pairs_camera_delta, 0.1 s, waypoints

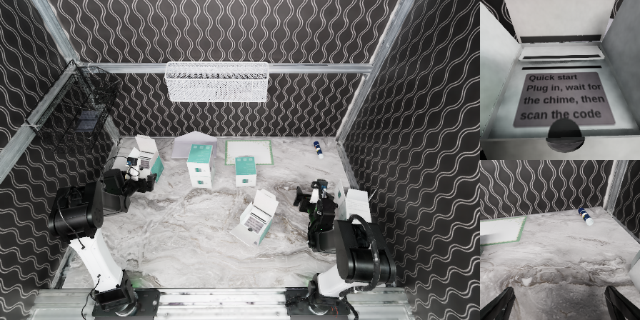R 278 123 933, 6 -57 82, 99 12 1, 92. L -416 62 1029, 18 -42 89, 98 15 -12, 92. Camera 895, 1 -63 -78

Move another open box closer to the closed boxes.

R: position x=+0 y=+0 z=+0 rotation rx=+0.1 ry=+0.0 rz=+0.0 | L: position x=+0 y=-1 z=+5 grip=+1
